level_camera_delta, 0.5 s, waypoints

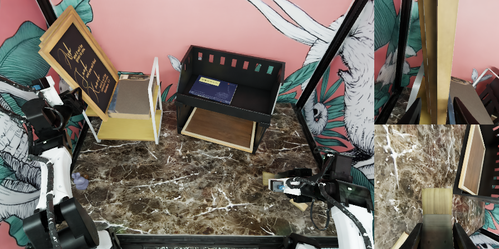R 325 693 320, -38 76 53, 4 -56 83, 37. L -386 506 553, 3 4 100, 95 -32 -2, 41. Camera 880, 0 77 63, 100 0 0

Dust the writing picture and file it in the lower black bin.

R500500500500500500463 L502480530504500501459
